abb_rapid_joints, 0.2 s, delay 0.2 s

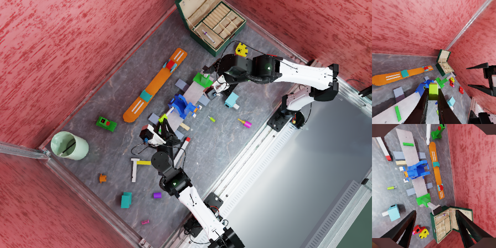R joints 34 84 93 -60 4 -55, 321 -106 291, 58 28 -77, 82 -14 56, 72. L joints -11 67 49 5 32 -28, 352 138 292, 70 -69 -19, -50 -67 55, 13. Camera 149 255 1323, 13 -16 -98, -77 -64 0
T_ROB_R: MoveAbsJ [33.7,83.6,93.4,-59.7,4.3,-54.9], vmax, fine, tool0;
T_ROB_R: g_MoveTo 72.0;
T_ROB_L: MoveAbsJ [-11.0,66.7,49.0,5.1,32.5,-28.0], vmax, fine, tool0;
T_ROB_L: g_MoveTo 13.3;

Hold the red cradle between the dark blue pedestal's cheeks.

T_ROB_R: MoveAbsJ [28.3,79.5,89.9,-67.7,8.6,-64.6], vmax, fine, tool0;
T_ROB_R: g_MoveTo 72.2;
T_ROB_L: g_MoveTo 0.0;
